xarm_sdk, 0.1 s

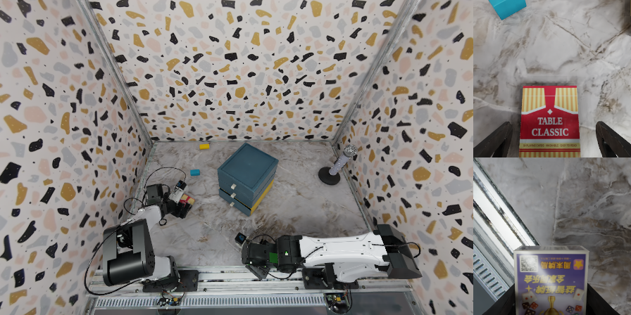R 53 -14 97, 19 26 -95, 82 -58 1, 59. L 310 305 38, 56 -32 -76, -49 -87 1, 85. Camera -121 67 885, 64 -2 -77, -1 -100 1
right.set_servo_cartesian([52.6, -13.6, 96.5, 179.6, -19.1, 54.7])
right.set_gripper_position(528)
left.set_servo_cartesian([310.1, 304.6, 38.1, 179.4, -40.2, -28.8])
left.set_gripper_position(768)

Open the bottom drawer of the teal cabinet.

right.set_gripper_position(163)
left.set_servo_cartesian([308.1, 269.1, 68.8, 178.5, -45.2, -26.6])
left.set_gripper_position(639)
